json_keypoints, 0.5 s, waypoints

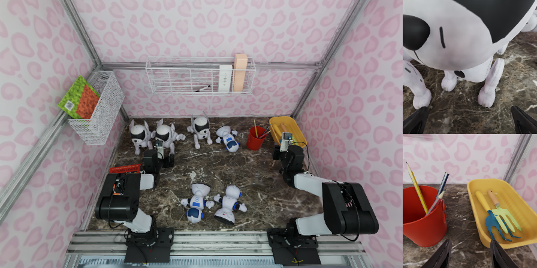R 400 -325 134, 93 -13 -34, -11 -99 8, 47. L 383 296 69, 86 -6 -51, -8 -100 -3, 97. Camera -116 70 884, 62 2 -79, 1 -100 -1
{"right": {"points": [288.1, -309.1, 175.3, 403.4, -291.8, 131.4, 396.0, -358.1, 137.0]}, "left": {"points": [280.4, 303.1, 130.6, 378.5, 238.2, 67.5, 388.4, 354.3, 71.3]}}

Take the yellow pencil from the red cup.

{"right": {"points": [400.9, -282.0, 261.3, 463.7, -237.7, 166.3, 479.3, -281.2, 167.6]}}
